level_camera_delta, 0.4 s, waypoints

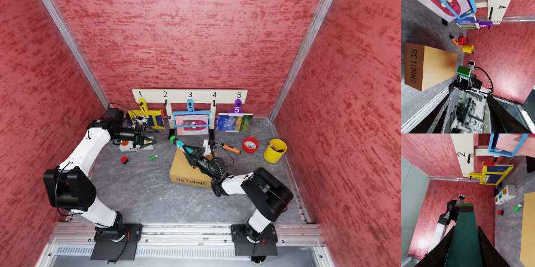R -70 649 435, -77 -13 62, -8 99 11, 34. L -205 595 464, 93 33 12, 32 -94 13, 64. Camera 881, 0 77 63, 100 0 0

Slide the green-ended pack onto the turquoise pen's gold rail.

R487473495482494525466 L502490486506504496501
